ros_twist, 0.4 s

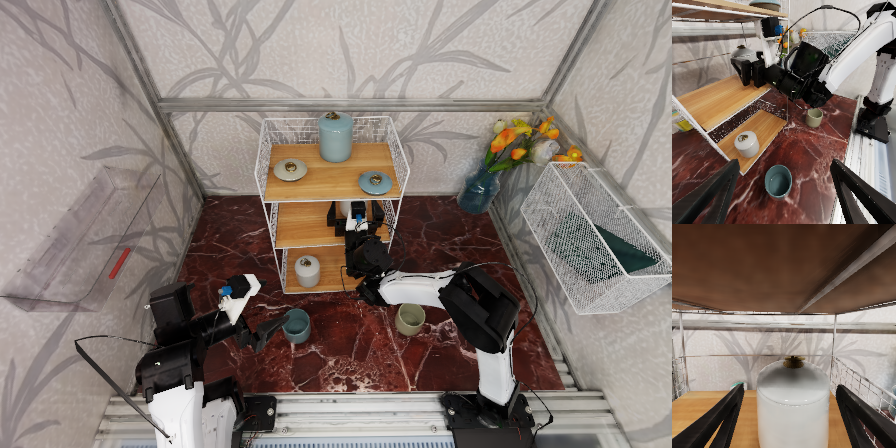R 427 13 313, 95 4 30, 4 -100 1, 94. L 163 195 284, 56 -78 -28, -82 -58 -1, 94. Camera -118 66 880, 63 -1 -77, -1 -100 1

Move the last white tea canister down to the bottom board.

right_twist: {linear: {x: 0.001, y: -0.001, z: 0.001}, angular: {x: 0.00, y: 0.00, z: 0.00}}
right_gripper: {position: 0.060}
left_twist: {linear: {x: 0.000, y: 0.000, z: 0.000}, angular: {x: 0.00, y: 0.00, z: 0.00}}
left_gripper: {position: 0.095}
